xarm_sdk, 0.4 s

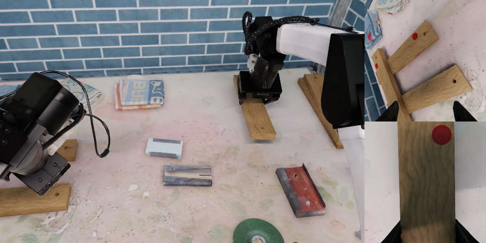R 540 -222 52, 33 1 -95, -2 -100 -2, 58. L 254 245 127, 56 25 -79, -39 -76 -52, 66. Camera -124 1 561, 75 -4 -66, -3 -100 3
right.set_servo_cartesian([539.7, -222.4, 52.1, -178.9, -19.0, -1.6])
right.set_gripper_position(525)
left.set_servo_cartesian([254.2, 245.3, 126.6, -146.9, -19.1, -39.4])
left.set_gripper_position(600)

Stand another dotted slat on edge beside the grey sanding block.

right.set_servo_cartesian([521.0, -204.5, 99.9, -176.7, -21.8, -8.5])
right.set_gripper_position(160)
left.set_servo_cartesian([250.7, 197.5, 142.8, -132.6, -19.9, -50.3])
left.set_gripper_position(595)
